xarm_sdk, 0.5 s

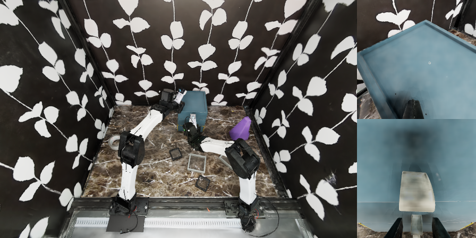R 468 -42 123, 92 -5 -39, -5 -100 0, 36. L 552 19 236, 65 -59 -47, -67 -74 0, 0. Camera -113 52 907, 62 -1 -78, 0 -100 1
right.set_servo_cartesian([467.8, -41.8, 123.4, 179.9, -66.8, -3.0])
right.set_gripper_position(319)
left.set_servo_cartesian([552.4, 19.0, 235.6, 179.5, -62.1, -41.7])
left.set_gripper_position(0)

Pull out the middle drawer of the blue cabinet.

right.set_servo_cartesian([476.4, -39.1, 115.7, 178.6, -66.3, -0.6])
right.set_gripper_position(0)
left.set_servo_cartesian([547.8, 23.5, 209.4, 177.3, -57.2, -39.3])
